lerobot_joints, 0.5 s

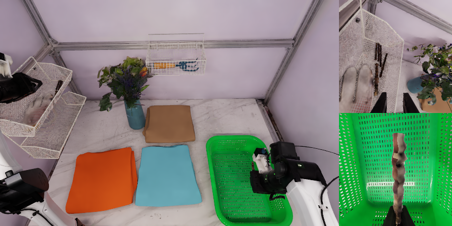R joints -9 59 53 -72 -7 -6, 183 -310 139, 20 8 -98, -4 -99 -9, 5. L joints 32 107 142 -70 31 -5, 423 472 419, 85 -6 -52, 16 -92 36, 21. Camera -51 -23 807, 66 4 -75, 2 -100 -3
{"right_j1.pos": -9.5, "right_j2.pos": 59.1, "right_j3.pos": 52.7, "right_j4.pos": -72.3, "right_j5.pos": -7.0, "right_j6.pos": -5.6, "right_grip.pos": 5, "left_j1.pos": 32.4, "left_j2.pos": 107.3, "left_j3.pos": 141.5, "left_j4.pos": -70.3, "left_j5.pos": 31.2, "left_j6.pos": -4.7, "left_grip.pos": 23}

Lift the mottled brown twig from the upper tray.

{"right_j1.pos": -13.5, "right_j2.pos": 60.0, "right_j3.pos": 37.0, "right_j4.pos": -61.8, "right_j5.pos": -1.8, "right_j6.pos": -13.4, "right_grip.pos": 0, "left_j1.pos": 32.0, "left_j2.pos": 113.3, "left_j3.pos": 143.1, "left_j4.pos": -66.6, "left_j5.pos": 28.0, "left_j6.pos": -1.8, "left_grip.pos": 17}
